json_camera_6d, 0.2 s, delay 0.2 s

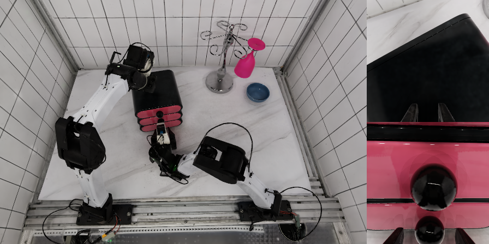R -95 41 951, -17 -72 67, 98 -15 9, 55. L -141 -156 877, 16 -5 99, 95 26 -14, 23. Camera 884, 1 -50 -86
{"right": {"position": [-0.095, 0.041, 0.951], "rotation": [-0.042, -0.676, -0.735, 0.984, -0.155, 0.086], "gripper": 0.055}, "left": {"position": [-0.141, -0.156, 0.877], "rotation": [0.252, -0.963, -0.092, 0.954, 0.263, -0.144], "gripper": 0.023}}

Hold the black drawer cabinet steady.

{"right": {"position": [-0.098, 0.036, 0.958], "rotation": [-0.043, -0.681, -0.731, 0.979, -0.174, 0.104], "gripper": 0.054}, "left": {"position": [-0.146, -0.154, 0.881], "rotation": [0.239, -0.967, -0.093, 0.959, 0.250, -0.135], "gripper": 0.022}}
